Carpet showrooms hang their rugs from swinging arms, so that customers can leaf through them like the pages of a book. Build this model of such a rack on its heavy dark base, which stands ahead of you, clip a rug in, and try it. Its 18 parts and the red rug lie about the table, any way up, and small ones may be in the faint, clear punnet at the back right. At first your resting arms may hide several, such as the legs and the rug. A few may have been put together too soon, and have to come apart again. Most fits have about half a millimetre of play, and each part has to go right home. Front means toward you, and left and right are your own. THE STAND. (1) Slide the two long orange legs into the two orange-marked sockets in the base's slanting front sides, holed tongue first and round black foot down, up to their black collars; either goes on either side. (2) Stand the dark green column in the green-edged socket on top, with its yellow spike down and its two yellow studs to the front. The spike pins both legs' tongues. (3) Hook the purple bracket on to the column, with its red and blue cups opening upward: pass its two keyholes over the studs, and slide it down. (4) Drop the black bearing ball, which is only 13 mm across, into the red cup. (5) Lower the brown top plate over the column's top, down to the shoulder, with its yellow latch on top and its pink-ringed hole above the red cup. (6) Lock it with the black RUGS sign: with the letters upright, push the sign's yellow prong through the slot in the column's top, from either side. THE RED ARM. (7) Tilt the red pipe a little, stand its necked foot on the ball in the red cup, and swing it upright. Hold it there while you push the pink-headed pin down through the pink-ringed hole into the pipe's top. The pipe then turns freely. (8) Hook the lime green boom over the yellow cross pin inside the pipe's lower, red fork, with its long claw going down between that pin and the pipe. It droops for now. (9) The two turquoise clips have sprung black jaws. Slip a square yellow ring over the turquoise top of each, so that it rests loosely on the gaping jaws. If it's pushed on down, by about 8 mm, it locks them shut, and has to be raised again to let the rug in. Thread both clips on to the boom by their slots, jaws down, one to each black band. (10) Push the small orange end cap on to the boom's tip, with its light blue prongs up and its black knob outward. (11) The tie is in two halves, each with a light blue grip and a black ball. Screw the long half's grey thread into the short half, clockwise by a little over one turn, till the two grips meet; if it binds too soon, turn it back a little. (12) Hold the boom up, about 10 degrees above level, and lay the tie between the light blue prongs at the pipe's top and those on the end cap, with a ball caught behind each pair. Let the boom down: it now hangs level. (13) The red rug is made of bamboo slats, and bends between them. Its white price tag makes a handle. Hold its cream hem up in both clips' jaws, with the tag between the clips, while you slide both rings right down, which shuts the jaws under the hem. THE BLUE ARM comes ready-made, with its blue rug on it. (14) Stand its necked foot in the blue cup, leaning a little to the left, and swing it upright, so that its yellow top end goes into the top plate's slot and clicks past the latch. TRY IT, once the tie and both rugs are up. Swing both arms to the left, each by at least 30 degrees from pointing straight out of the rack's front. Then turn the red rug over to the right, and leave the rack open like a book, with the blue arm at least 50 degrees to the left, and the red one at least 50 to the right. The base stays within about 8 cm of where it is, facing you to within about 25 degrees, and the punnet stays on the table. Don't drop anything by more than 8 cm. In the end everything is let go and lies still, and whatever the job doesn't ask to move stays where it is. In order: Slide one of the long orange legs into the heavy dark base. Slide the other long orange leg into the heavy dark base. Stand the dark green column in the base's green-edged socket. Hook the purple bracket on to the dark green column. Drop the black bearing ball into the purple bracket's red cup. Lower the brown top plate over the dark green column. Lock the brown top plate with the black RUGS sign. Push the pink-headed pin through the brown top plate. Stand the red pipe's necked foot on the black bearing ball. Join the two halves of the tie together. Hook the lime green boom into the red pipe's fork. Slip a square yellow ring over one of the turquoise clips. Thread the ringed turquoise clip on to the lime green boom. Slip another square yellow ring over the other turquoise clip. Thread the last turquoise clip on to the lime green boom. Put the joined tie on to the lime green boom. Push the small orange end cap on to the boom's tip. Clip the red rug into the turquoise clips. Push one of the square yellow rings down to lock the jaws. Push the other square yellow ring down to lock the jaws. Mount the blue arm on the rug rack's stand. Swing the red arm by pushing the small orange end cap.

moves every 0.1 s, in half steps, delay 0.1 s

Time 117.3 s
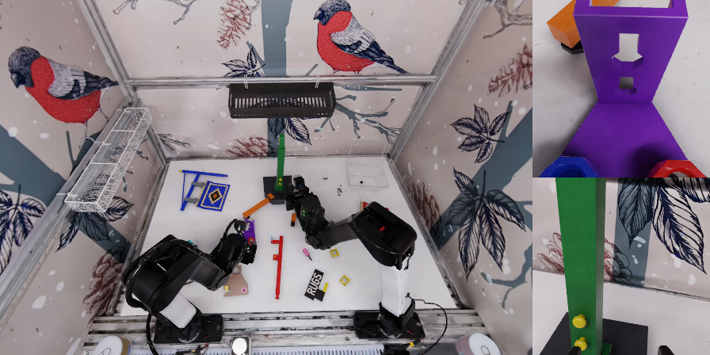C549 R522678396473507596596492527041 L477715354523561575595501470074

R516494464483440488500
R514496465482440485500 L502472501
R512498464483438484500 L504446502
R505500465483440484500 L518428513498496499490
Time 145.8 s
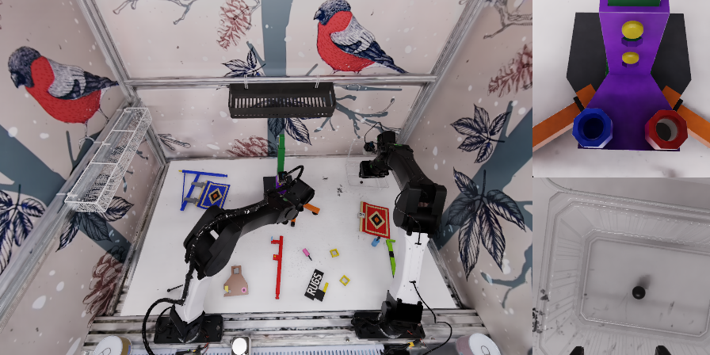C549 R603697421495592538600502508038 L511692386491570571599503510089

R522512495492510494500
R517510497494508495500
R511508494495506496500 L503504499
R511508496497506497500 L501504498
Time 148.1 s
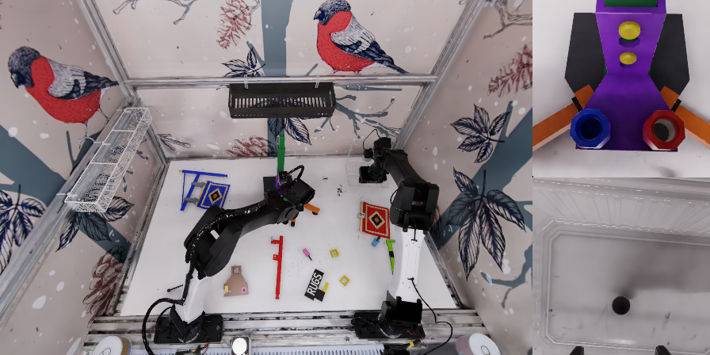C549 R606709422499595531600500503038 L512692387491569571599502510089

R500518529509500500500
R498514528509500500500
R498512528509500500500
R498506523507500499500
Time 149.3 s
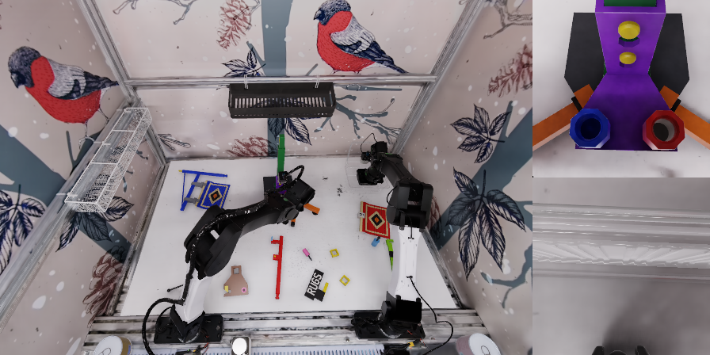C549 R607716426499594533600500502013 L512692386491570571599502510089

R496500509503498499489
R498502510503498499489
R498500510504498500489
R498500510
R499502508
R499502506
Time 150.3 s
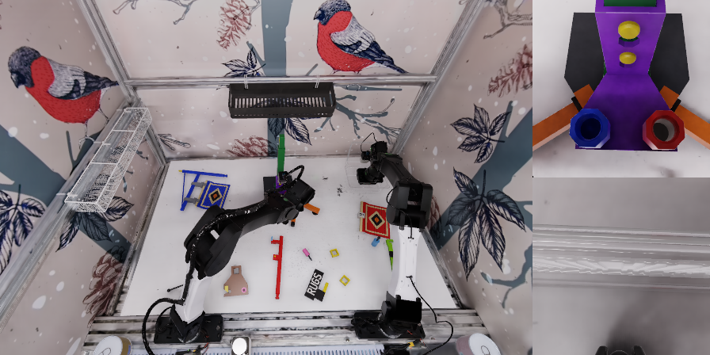C549 R607716427499594535600500502012 L512692386491570571599502510089

hold
R490478489 L490496498501510487500
R481454478 L481490494504520476500
R475432469 L474480489507530466500
R466410458 L477446498513532456500
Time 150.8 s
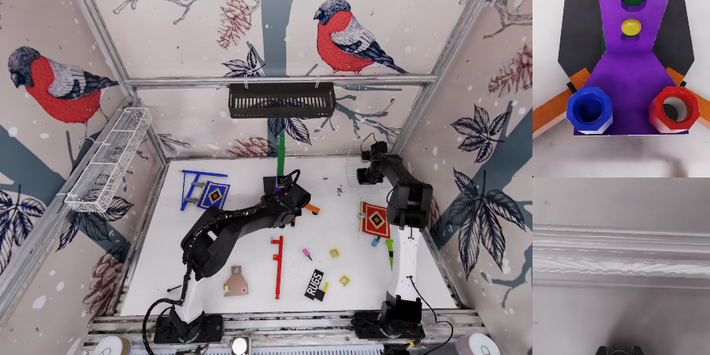C549 R607716427499594535600500503012 L509698383497572569600500505089

R458386457 L494424508521536448500
R457368459504500500490 L502424505521538448500
R470386469 L511440505519532463500
R470402456504494500490 L512446503517530468500
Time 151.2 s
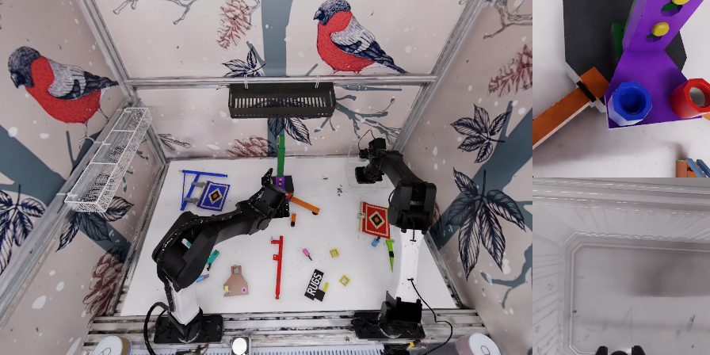C549 R601706422499594533600500504012 L503694382520569570598480492089

R468418440502488501490 L511446500517528468500
R461418425502482501490 L500448496515528467500
R452406426506476501490 L494444495516528465500
R446400430510472502490 L497442497517528466500
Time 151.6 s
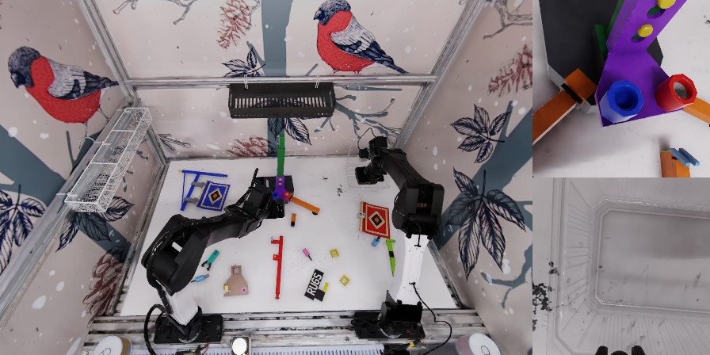C549 R598700413498595531600500509012 L502693382536564568593467481089

R442404430510468502490 L499442493517530466500
R457426450507476503490 L506446496517524472500
R455436445505474504490 L503446493519524473500
R450440436505472504490 L501444492519524473500
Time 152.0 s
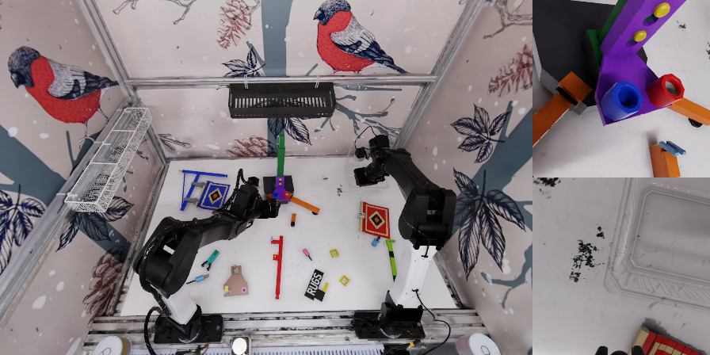C549 R591690406494594533598499521012 L500691381550557565586456473089

R440436418505468504490 L494444489518526471500
R449434438506474505490 L496446494518522475500
R444434444509472504490 L500444491519524473500
R439446442506468505490 L499444488519526471500
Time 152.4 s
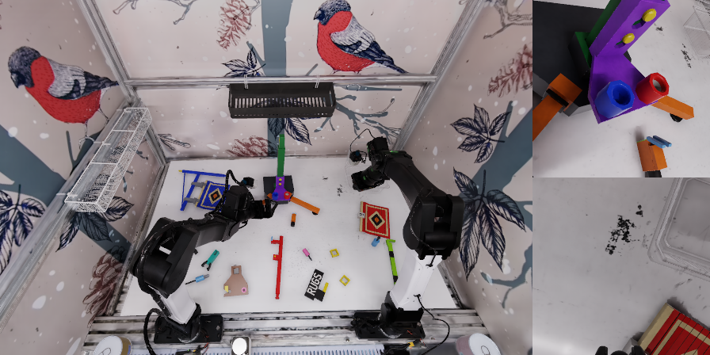C549 R584686397489594532595500533012 L498690380561550562578448465089

R433456430505464504490 L493446486518528471500
R422458430504460506490 L496450489517522477500
R418460434506458505490 L504456491514516484500
R427464443506464507490 L509464491513512491500
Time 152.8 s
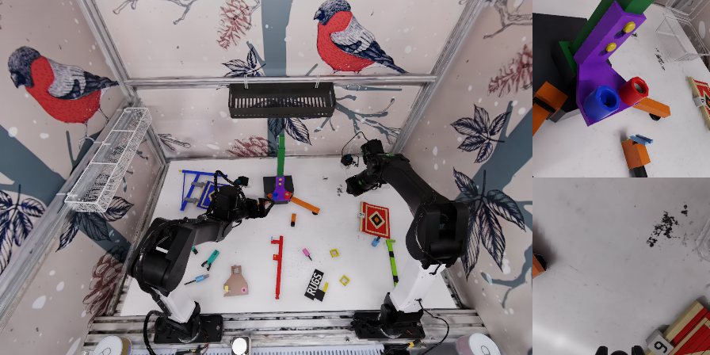C549 R575684390484594530588500548012 L496687380571540558569441457089

R421474451506462507490 L506472492510508493500
R417478460506460507490 L502476495510506493500
R425480466506464507490 L501478494509504495500
R418482476507462508490 L499480497508502497500
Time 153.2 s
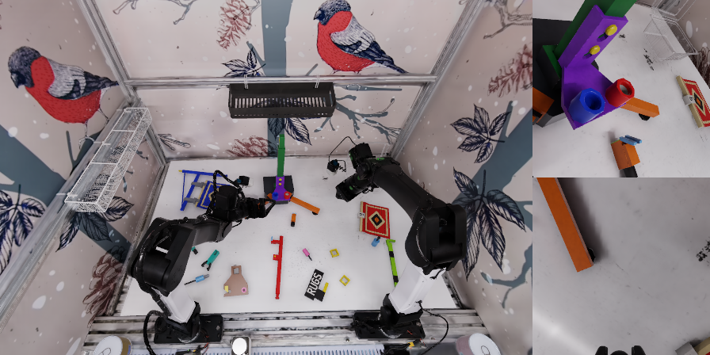C549 R563684384478594526577501563012 L497685379574538556566440454089

R416488486507462508490 L498480499505502498500
R420492493506464507490 L497482501
R412494504506464507490 L499488502
R409486516507464508490 L499496502
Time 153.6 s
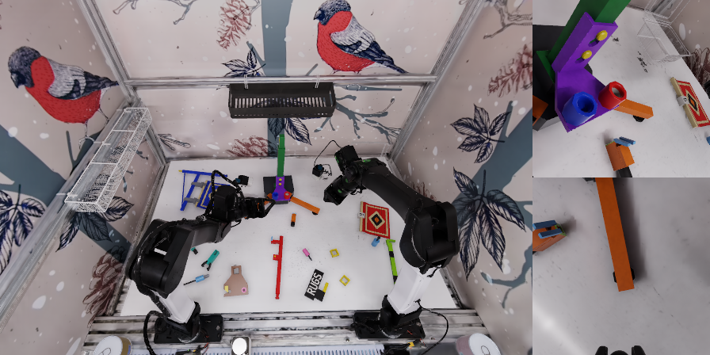C549 R551686382473594522565501576012 L497683379575535556564440452089

R410480521509464509490
R409476523507462510490
R411476522505462509490
R410476521503462508490
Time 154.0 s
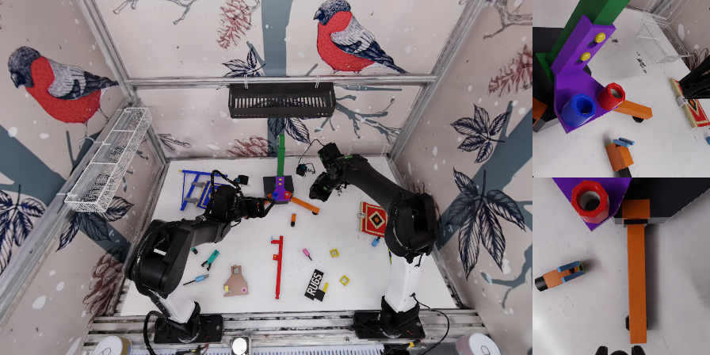C549 R538687388468593520551499586012 L497683379575535556564441452089

R437478503499472506490
R439478499498474505490
R445478500497474503490
R440476506498474504490
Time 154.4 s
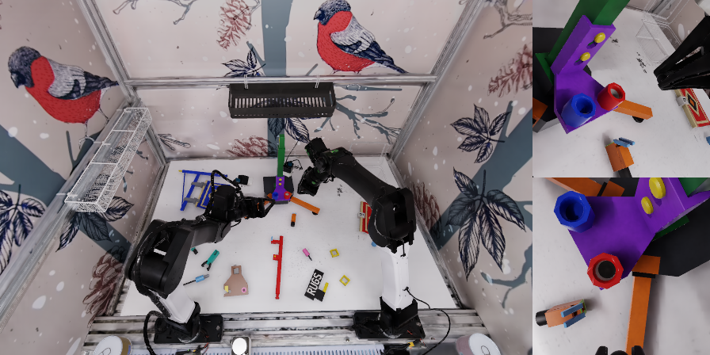C549 R527687393464592517539498592012 L497683379575535556564441451089

R444480497496476505490
R458482486494478504490
R473490481492484503490
R484496477492488503490
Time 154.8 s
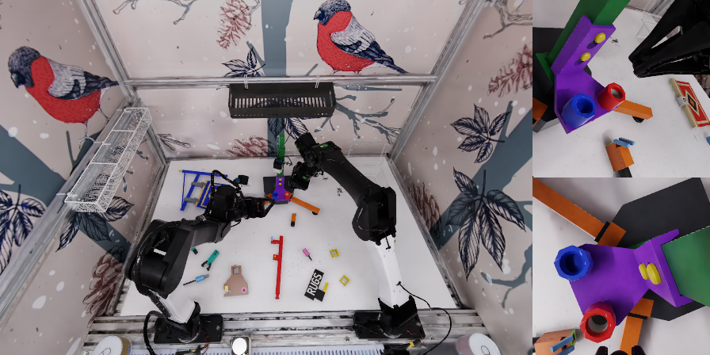C549 R519687398462591515529496596012 L497683379575535556564441451089

R487502476494492504490
R486500478496492505490
R485502480496492505490
R482500485498492505490
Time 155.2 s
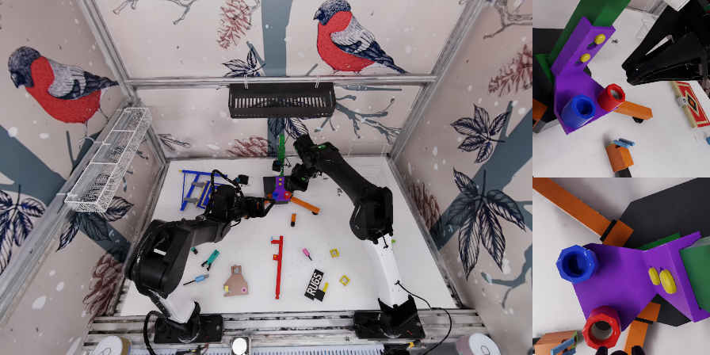C549 R519689397463592512527498596012 L497683379575535556564441451089

R482502487499494506490
R484502486498494505490
R485498484498494505490
R486486487499496506490
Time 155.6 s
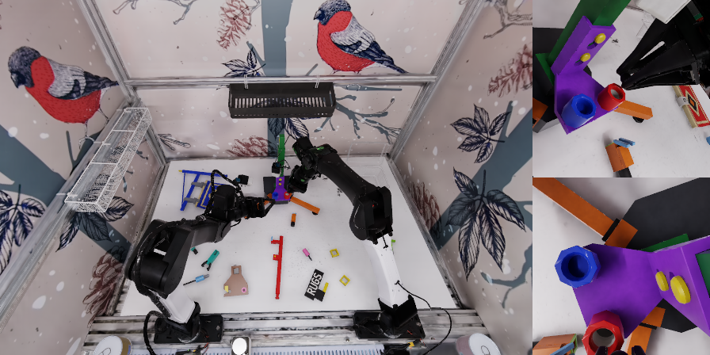C549 R518691397463592512526498597012 L497683379575535556564441451089

R486486487499496506490
R487486485498496505490
R487484485498496505490
R489484486498496505490
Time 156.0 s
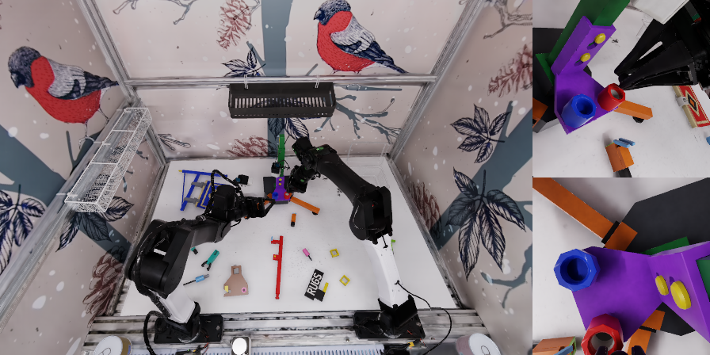C549 R518692397462592512525498597012 L497683379575535556564441451089

R494486489
R499486493
R502488495
R503488497
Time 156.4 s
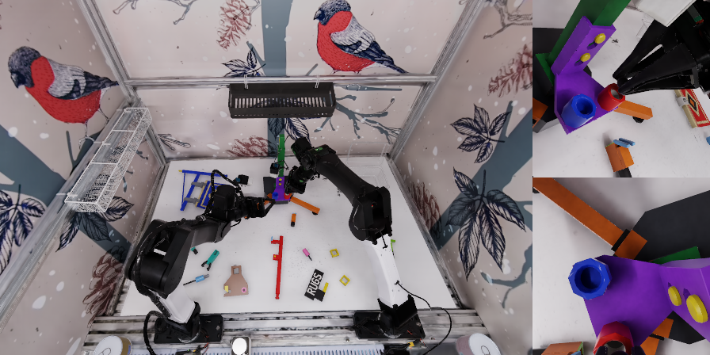C549 R516691395460591510524500597012 L497683379575535556564441451089

R503488499
R502488501
R502488501
R501488503
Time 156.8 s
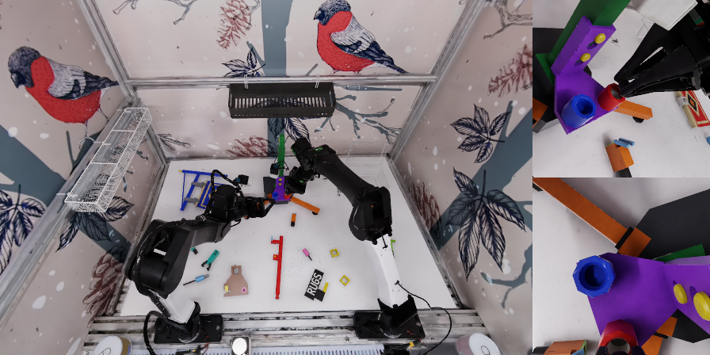C549 R516691395460591509524501597012 L497683379575535556564441451089

R501488503
R501492503
R501496503
hold
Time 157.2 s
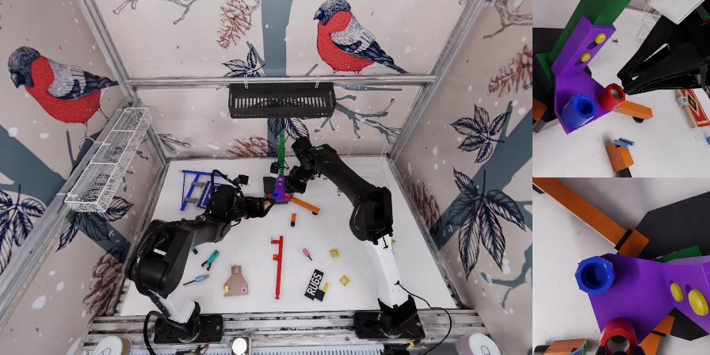C549 R516690395460591510524500597012 L497683379575535556564441451089

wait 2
R501504503
R501508503
R502512501503500499490
R502516501
R501516503
R497516507
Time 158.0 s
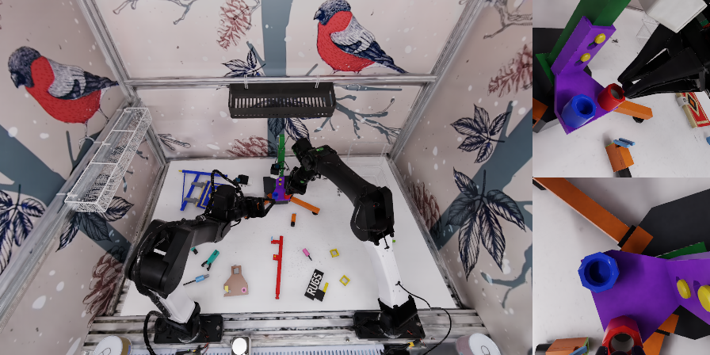C549 R517691394460591509524501597012 L497683379575535556564441451089

R499512508
R499510506
R499506506
R500506504
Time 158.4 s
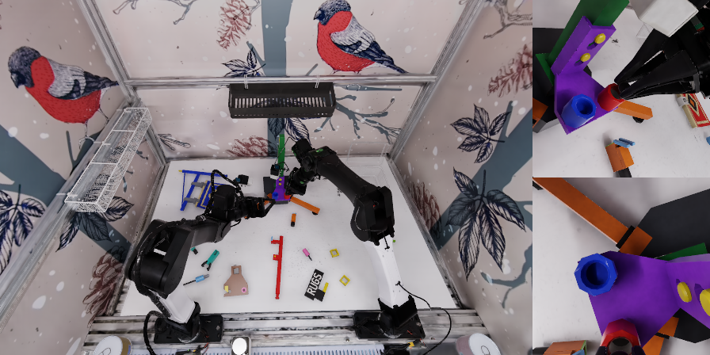C549 R517692394460591510524500597012 L497683379575535556564441451089

R500508504
R501506503
R501504503
hold
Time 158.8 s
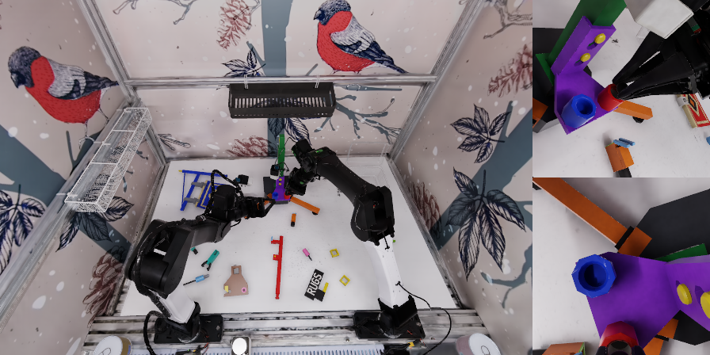C549 R516693395460591510524500597012 L497683379575535556564441451089

hold
hold
hold
hold
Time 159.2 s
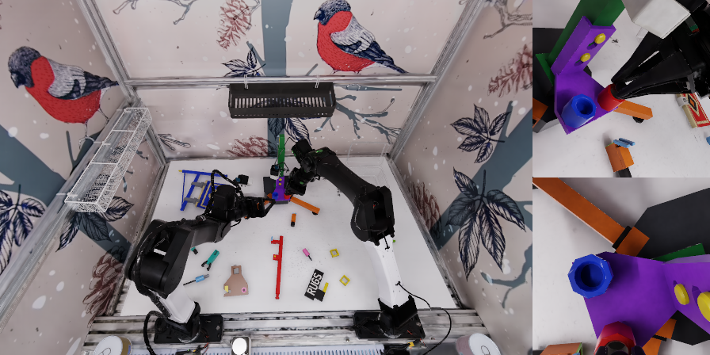C549 R517693395460591511524499597012 L497683379575535556564441451089

R500500500501500498514
R498500499501500498510
R498500499500500500508
hold
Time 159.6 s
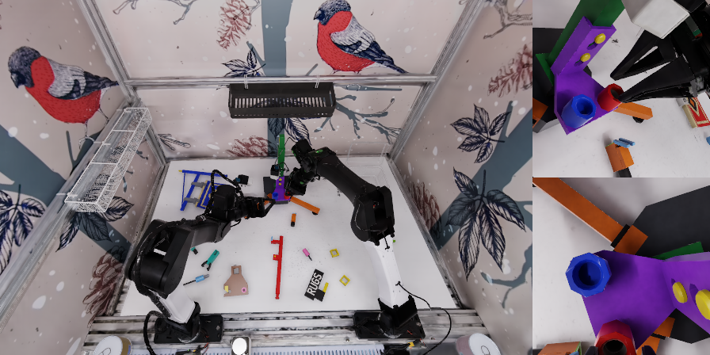C549 R517693395461591511524498597022 L497683379575535556564441451089

R509486495
R520474494
R538454489
R553442484
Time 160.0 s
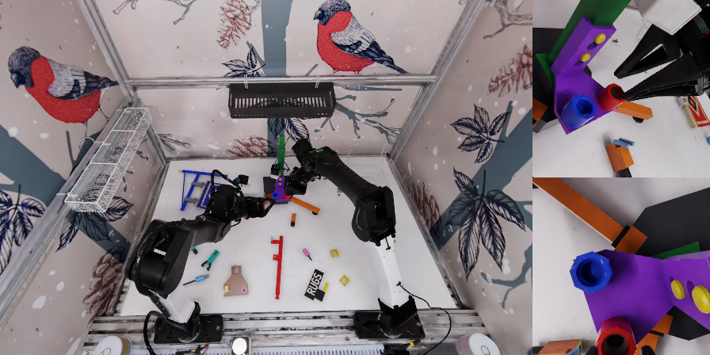C549 R517690395460591512523497597022 L497683379575535556564441451089

R546460486
R532484488492500499500
R512506488492500499500
R504512491492500499500
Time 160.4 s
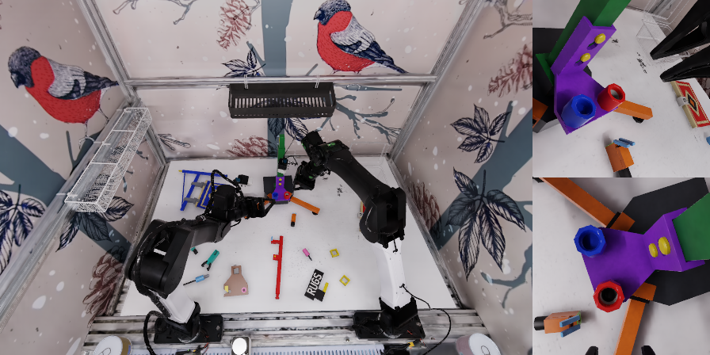C549 R524683394461591514524495597022 L497683379575535556564441451089

R501512494494500499500
R501512494494500499500
R500510496494500499500
R499510497
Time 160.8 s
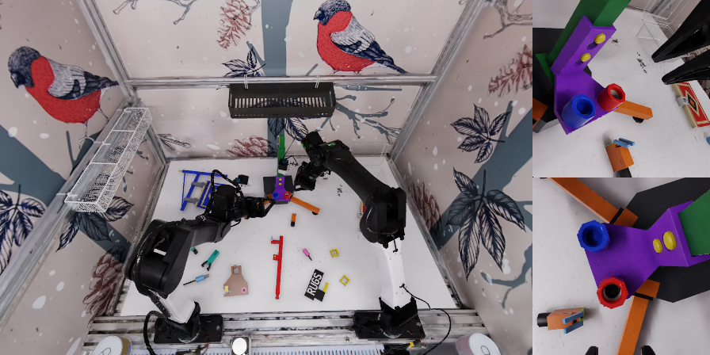C549 R524683394461591513524496597022 L497683379575535556564441451089

R498508499
R497508503
R498510504
R498510504
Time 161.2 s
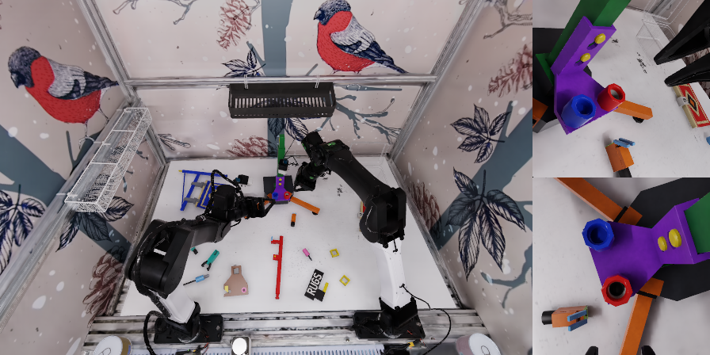C549 R524683393461591512524497597022 L497683379575535556564441451089

R499510502
R501506503
hold
hold
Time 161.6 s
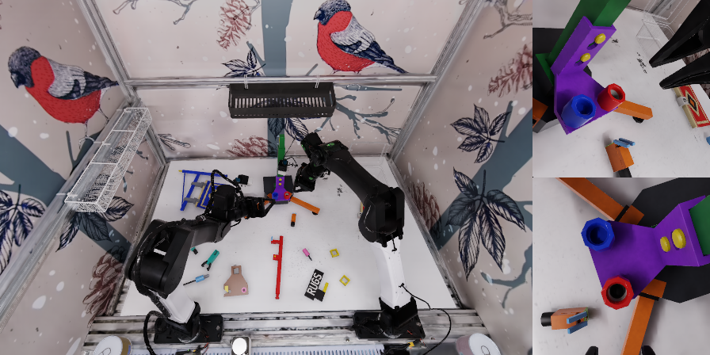C549 R524684393461591511524499597022 L497683379575535556564441451089

hold
L491506476489496510494
L480514452478492521494
L471518432469490530500
L466520419467490535500
L464538409460490539494
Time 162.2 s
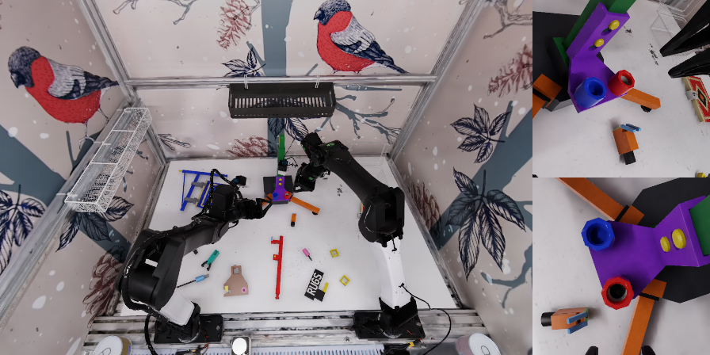C549 R524684393461591511524499597022 L493682375569545557571442460084

L460552408455488541494
L457550406454488543491
L456542408454486543494
L452538406456486544500
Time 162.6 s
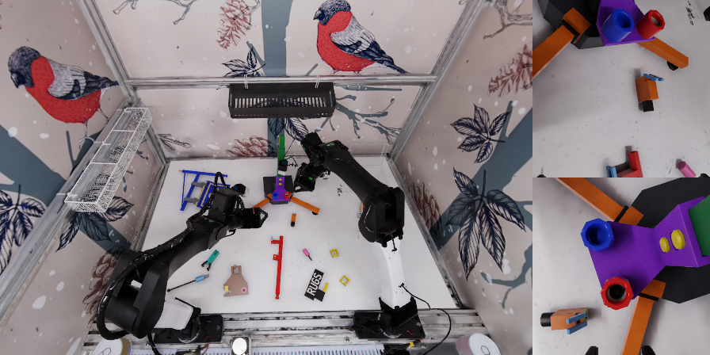C549 R524684393461591511524498597022 L489686363556566550583450474075

L450536405455486541500
L448538402455484541494
L446536401454482543494
L447534399454482543490
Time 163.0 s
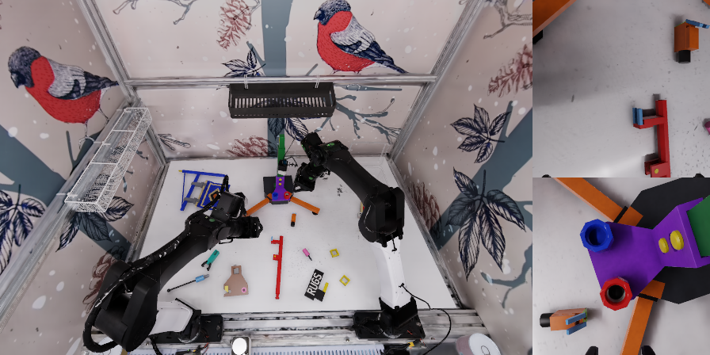C549 R524684393461591511524498597022 L484690351540583538592463487070

L444530400455482541493
L444526405458482540500
L446524410461484537500
L452520421467486534500
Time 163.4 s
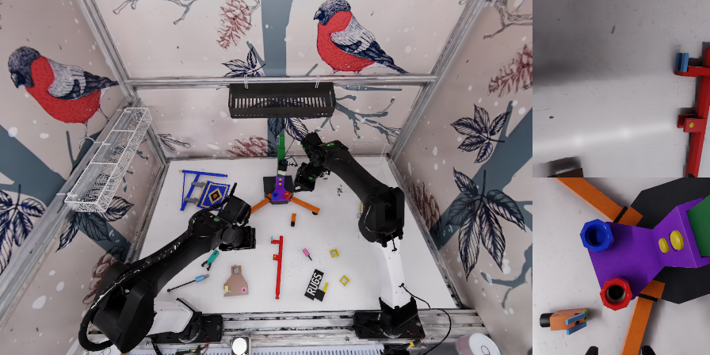C549 R524684393461591511524498597022 L479693340522595524597478498062

L463516442475488526500
L467514448479490523494
L470512454480492520494
L472512455480494520500
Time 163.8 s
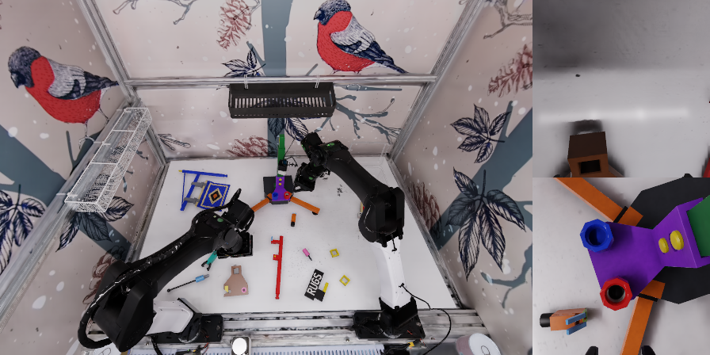C549 R524684393461591511524498597022 L475695333512598515599488504058

L475510458481494518500
L476510461484494517500
L478508462484494517500
L476508461484494517500
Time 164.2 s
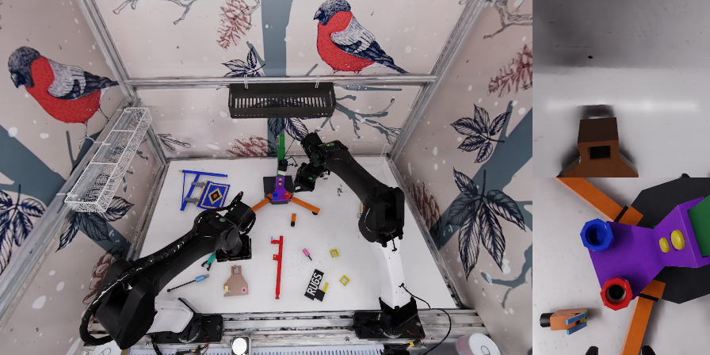C549 R524684393461591511524498597022 L473696330507599510599492507056

L477508463485496518500
L479506469487496514500
L483504475491498511500
L484502477491498509500
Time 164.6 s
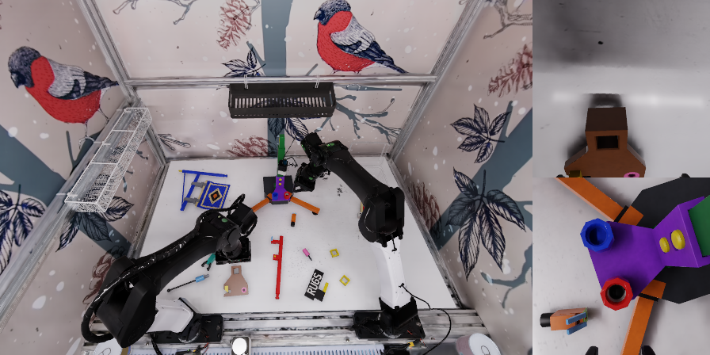C549 R524684393461591511524498597022 L472697328503600507600496509056

L486502478491498509500
L486502478491498509500
L488502483494498508500
L490502489496500505500
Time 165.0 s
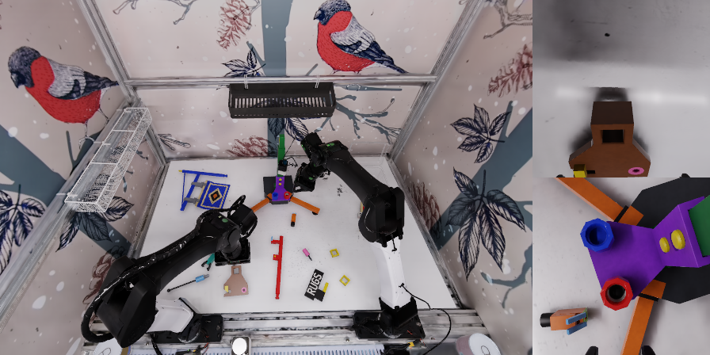C549 R524684393461591511524498597022 L471697326501600504600498509056

L494502493
L497502497
hold
hold
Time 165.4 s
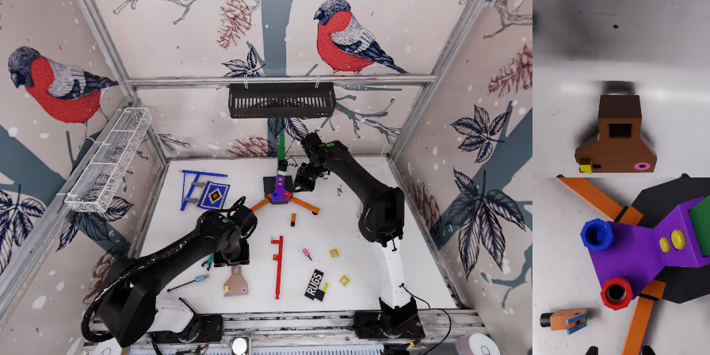C549 R524684393461591511524498597022 L471697325499600503600500510056

hold
L498528499
L497554501
L497572501
L500570504
L508554512505500498500
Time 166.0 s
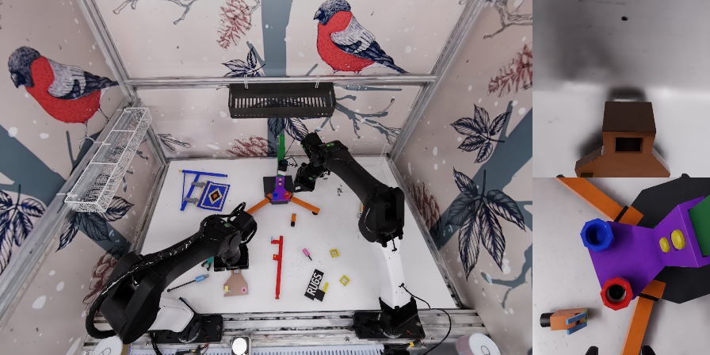C549 R524684393461591511524498597022 L469704324498600500600502509056

L510542516508500497500
L509538515506500496500
L504534511506500496500
L503530508
